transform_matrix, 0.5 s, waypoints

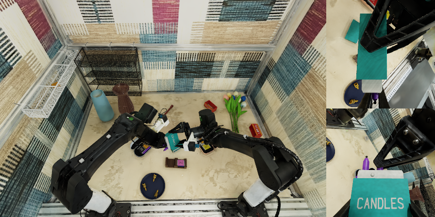R 273 7 182, -13 97 -18, 50 23 84, 70. L 230 53 199, 0 -57 -82, -51 -71 49, 9. Camera -108 54 875, 63 0 -77, -1 -100 -1
right matrix: -0.856 0.500 -0.130 0.273 -0.016 0.225 0.974 0.007 0.516 0.836 -0.185 0.182; gripper: 0.070
left matrix: 0.861 -0.509 -0.002 0.230 -0.419 -0.708 -0.568 0.053 0.288 0.490 -0.823 0.199; gripper: 0.009

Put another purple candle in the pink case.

right matrix: -0.854 0.503 -0.135 0.272 -0.020 0.227 0.974 0.007 0.520 0.834 -0.184 0.182; gripper: 0.064
left matrix: 0.865 -0.501 -0.019 0.179 -0.425 -0.713 -0.558 0.099 0.266 0.491 -0.829 0.211; gripper: 0.003
